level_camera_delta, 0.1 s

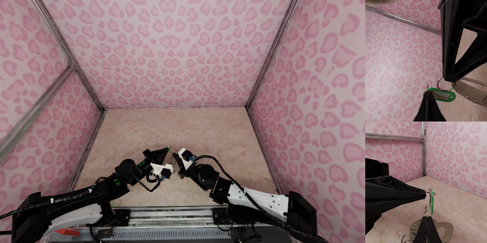R -40 636 323, -73 2 69, 69 -1 73, 2. L -84 620 342, 71 1 70, 21 95 -22, 1. Camera 885, -1 77 64, 100 1 0

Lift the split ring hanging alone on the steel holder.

R493500507500500500498 L500500500500500500499
